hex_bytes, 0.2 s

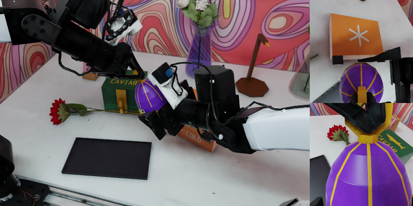R 1 407 482, -69 35 63, 62 -15 77, 91. L -39 327 499, 68 66 30, 66 -39 -64, 8. Camera 566, 0 64 77, 100 0 0

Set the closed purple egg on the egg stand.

80B8087FD8018147E773C7F08188017D67ED809FFF
